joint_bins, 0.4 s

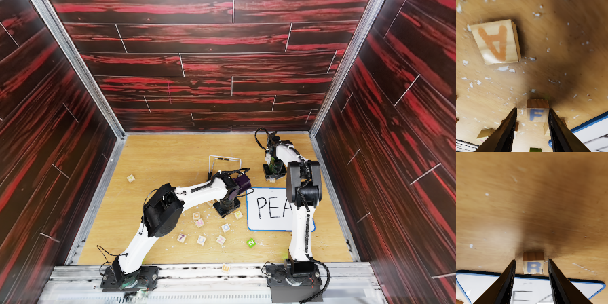R joints 2 128 97 -59 1 -6, 421 -286 20, -1 -1 -100, 15 -99 1, 48. L joints -56 132 104 -62 1 -90, 247 -56 20, -2 2 -100, 57 -82 -3, 43. Camera -102 -57 908, 61 -1 -79, -1 -100 0

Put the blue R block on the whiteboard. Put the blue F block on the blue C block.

128 127 126 130 128 127 104 128 127 127 129 128 128 111
